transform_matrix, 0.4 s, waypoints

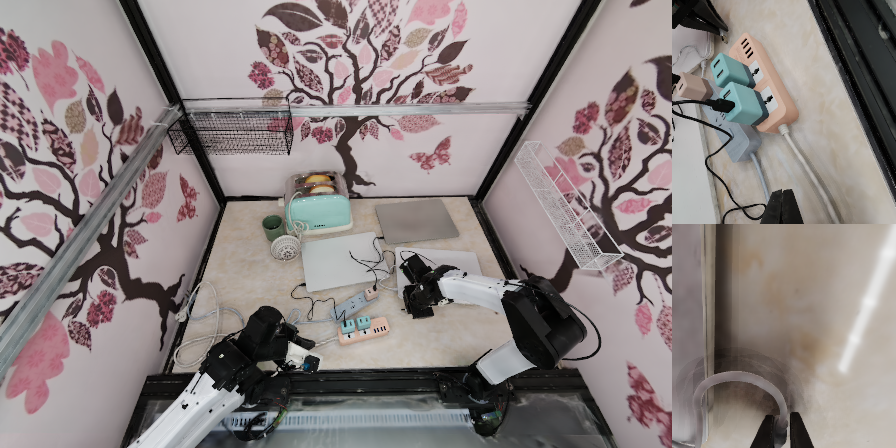R 223 -169 19, 8 10 -99, -99 -12 -9, 11. L 98 144 106, 25 -70 -66, -80 24 -56, 0. Camera -125 70 883, 64 0 -77, -1 -100 -1
right matrix: 0.131 -0.988 0.077 0.223 -0.987 -0.123 0.101 -0.169 -0.090 -0.090 -0.992 0.019; gripper: 0.011
left matrix: -0.553 -0.795 0.250 0.098 -0.667 0.242 -0.705 0.144 0.500 -0.556 -0.664 0.106; gripper: 0.000

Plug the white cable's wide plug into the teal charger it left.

right matrix: 0.133 -0.990 0.039 0.213 -0.989 -0.130 0.070 -0.176 -0.065 -0.048 -0.997 0.032; gripper: 0.000
left matrix: -0.552 -0.796 0.249 0.097 -0.667 0.242 -0.704 0.144 0.500 -0.555 -0.665 0.106
